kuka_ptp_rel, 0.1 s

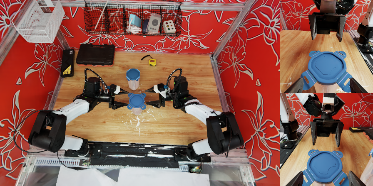R joints 20 86 41 17 -70 -29, 261 -45 185, -3 99 -16, 100 4 4, 70. L joints -16 82 36 13 70 30, 256 75 167, 4 -98 -18, -100 -4 2, 69. Camera -112 -10 908, 48 1 -88, 4 -100 1

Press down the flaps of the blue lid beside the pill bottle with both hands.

R: PTP_REL {A1 0.06, A2 0.09, A3 -0.19, A4 0.19, A5 0.08, A6 0.26}
R: GRIP(70.3)
L: PTP_REL {A1 -0.02, A2 -0.19, A3 -0.07, A4 -0.23, A5 -0.10, A6 0.11}
L: GRIP(70.1)
